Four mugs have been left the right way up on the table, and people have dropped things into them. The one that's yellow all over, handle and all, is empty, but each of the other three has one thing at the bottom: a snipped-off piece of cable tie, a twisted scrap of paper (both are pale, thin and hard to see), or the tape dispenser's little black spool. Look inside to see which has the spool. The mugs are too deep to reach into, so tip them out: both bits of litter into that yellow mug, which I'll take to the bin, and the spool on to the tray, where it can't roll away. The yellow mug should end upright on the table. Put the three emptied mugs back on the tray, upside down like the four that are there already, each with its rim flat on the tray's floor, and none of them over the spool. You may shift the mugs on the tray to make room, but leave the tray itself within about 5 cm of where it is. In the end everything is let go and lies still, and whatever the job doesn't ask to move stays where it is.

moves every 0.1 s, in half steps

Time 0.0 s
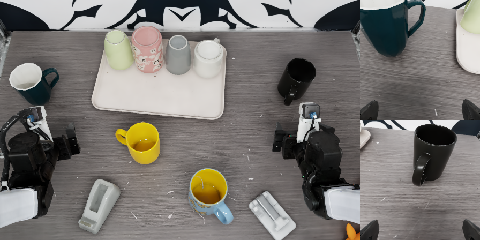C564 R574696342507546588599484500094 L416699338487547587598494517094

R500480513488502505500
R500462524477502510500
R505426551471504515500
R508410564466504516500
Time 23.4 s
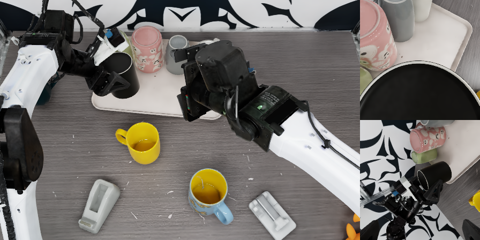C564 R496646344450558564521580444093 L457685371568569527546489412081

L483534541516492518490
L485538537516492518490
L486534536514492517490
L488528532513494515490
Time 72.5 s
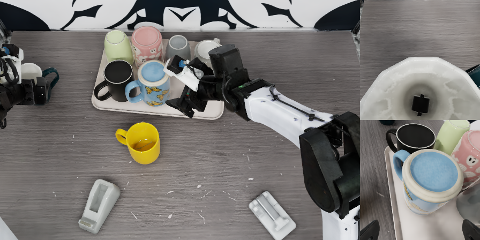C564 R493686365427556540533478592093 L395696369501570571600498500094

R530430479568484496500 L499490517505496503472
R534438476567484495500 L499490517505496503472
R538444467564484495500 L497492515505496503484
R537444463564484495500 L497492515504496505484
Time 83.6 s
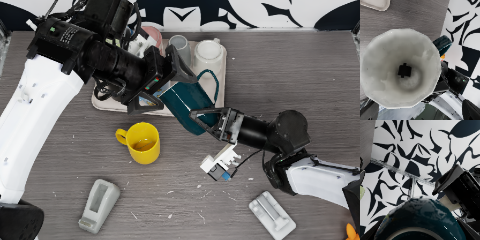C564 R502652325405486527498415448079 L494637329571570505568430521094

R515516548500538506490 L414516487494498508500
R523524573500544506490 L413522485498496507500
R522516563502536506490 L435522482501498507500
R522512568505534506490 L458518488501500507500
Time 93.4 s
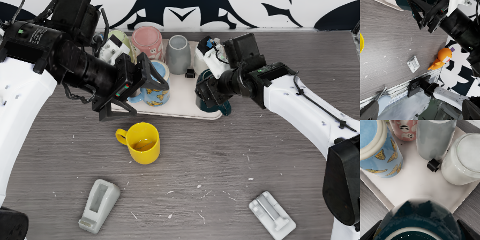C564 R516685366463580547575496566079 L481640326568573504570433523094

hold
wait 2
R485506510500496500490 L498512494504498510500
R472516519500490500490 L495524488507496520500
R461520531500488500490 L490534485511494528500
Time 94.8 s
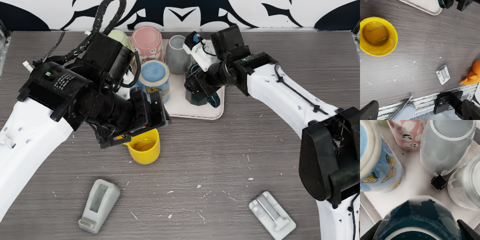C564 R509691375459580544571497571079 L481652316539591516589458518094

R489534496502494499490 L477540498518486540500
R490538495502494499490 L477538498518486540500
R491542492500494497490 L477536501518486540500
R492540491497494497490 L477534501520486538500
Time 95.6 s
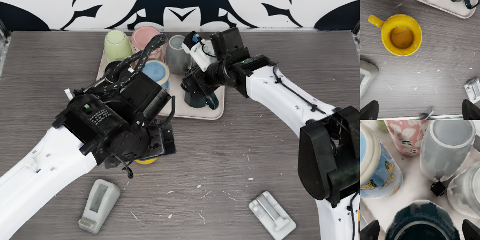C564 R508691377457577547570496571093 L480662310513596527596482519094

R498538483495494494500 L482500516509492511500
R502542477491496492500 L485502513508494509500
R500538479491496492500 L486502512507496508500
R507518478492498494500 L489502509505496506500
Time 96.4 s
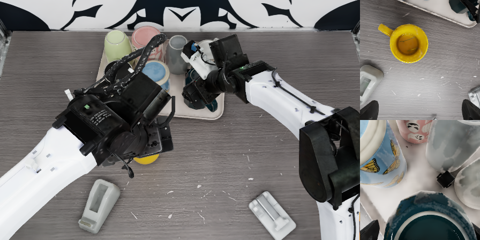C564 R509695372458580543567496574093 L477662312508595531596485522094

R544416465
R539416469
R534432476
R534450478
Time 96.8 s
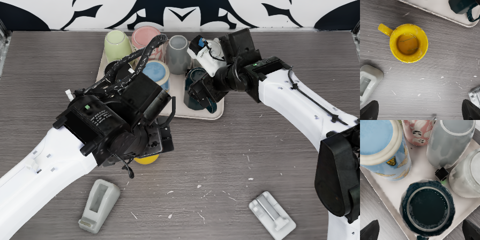C564 R512685368457579543567496574093 L478662312508595531597485521094

R531460481
R530464482
R527460485
R525458486
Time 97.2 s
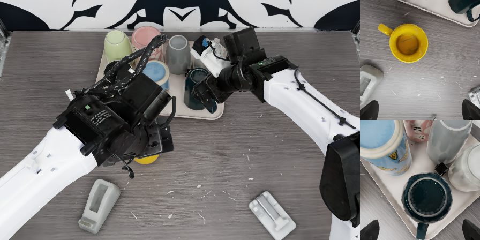C564 R514683366458580542567496574093 L478662312508595531597485521094

R524456488
R524458488
R525460489
R523466490
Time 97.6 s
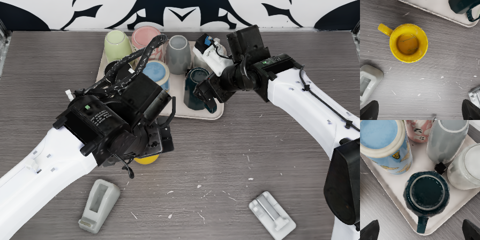C564 R515680365458580542567496574093 L478662312508595531597485521094

R520470493
R518474493
R516474494
R515474495
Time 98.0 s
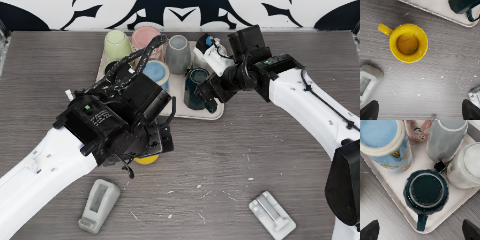C564 R516680365458580542567496574093 L478662312508595531597485521094

R515474495
R513476497
R510484499
R504496499
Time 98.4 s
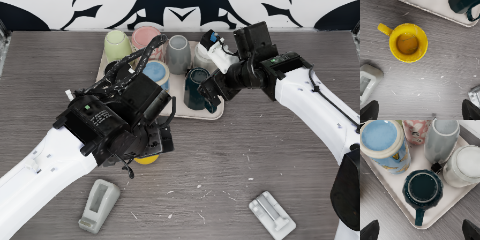C564 R518676364458579544568496574093 L478662312508595531597485521094

R502504499
R499506498
R498504501
R498504501
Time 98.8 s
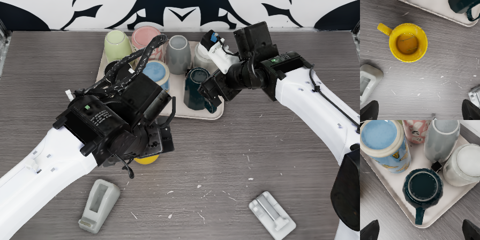C564 R518676364458580543568496574093 L478662312508595531597485521094

hold
hold
hold
hold
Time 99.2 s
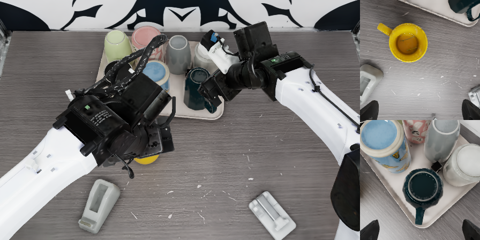C564 R518676364458580543568496574093 L478662312508595531597485521094

hold
hold
hold
hold
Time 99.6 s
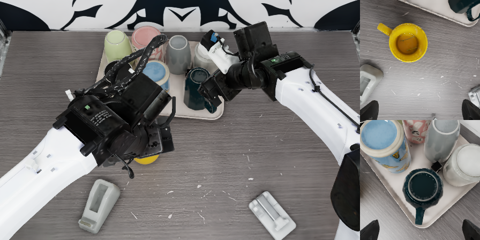C564 R518676364458580543568496574093 L478662312508595531597485521094

hold
hold
hold
hold
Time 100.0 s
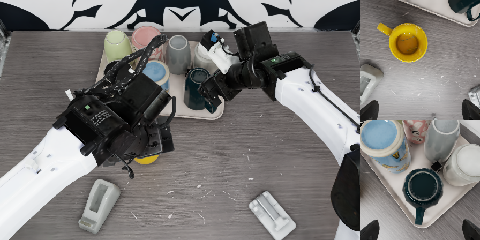C564 R518676364458580543568496574093 L478662312508595531597485521094

done
